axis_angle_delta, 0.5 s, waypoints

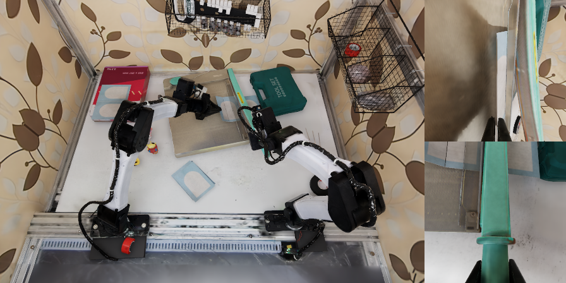R 291 -204 105, 55 5 -84, 20 -98 7, 22. L 459 -58 65, 16 -86 -49, 8 -49 87, 1. Camera -185 -30 919, 50 0 -87, -3 -100 -2

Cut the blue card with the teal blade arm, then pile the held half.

right position: -0.4 0.0 -4.9; rotation: 0.10 -0.99 -0.04 5.0; gripper: 0.0
left position: 0.0 0.0 -0.3; rotation: -0.01 0.57 0.82 1.1; gripper: 0.0
